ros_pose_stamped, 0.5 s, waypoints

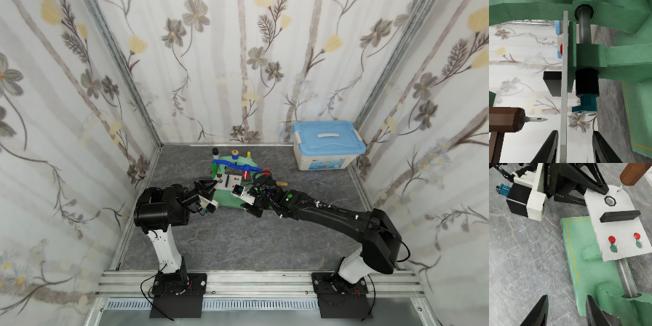R 266 56 165, 38 60 -70, 92 -34 20, 34. L 379 195 119, 56 -83 -4, -5 1 -100, 32. Camera -126 60 897, 63 0 -78, 0 -100 0
right_pose: {position: {x: 0.2655, y: 0.0560, z: 0.1645}, orientation: {x: -0.735, y: -0.558, z: -0.362, w: 0.137}}
right_gripper: {position: 0.0344}
left_pose: {position: {x: 0.3787, y: 0.1945, z: 0.1186}, orientation: {x: -0.222, y: 0.685, z: -0.667, w: 0.192}}
left_gripper: {position: 0.0325}

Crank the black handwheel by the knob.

right_pose: {position: {x: 0.2654, y: 0.0560, z: 0.1646}, orientation: {x: -0.735, y: -0.558, z: -0.362, w: 0.137}}
right_gripper: {position: 0.0343}
left_pose: {position: {x: 0.3827, y: 0.1974, z: 0.1263}, orientation: {x: -0.219, y: 0.679, z: -0.668, w: 0.214}}
